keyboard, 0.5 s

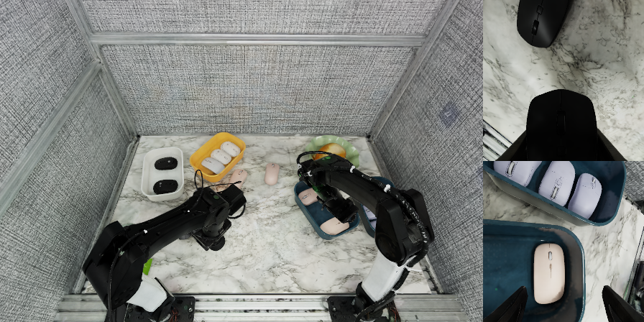R 347 761 403, 57 82 -4, 40 -32 -86, 75. L -93 785 326, -14 99 11, 65 1 76, 59. Camera 881, 1 77 63, 100 -1 0

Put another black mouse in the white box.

R> a40 f2 w23 i2 q6 j4 L> a25 r3 w34 i2 q6 x19
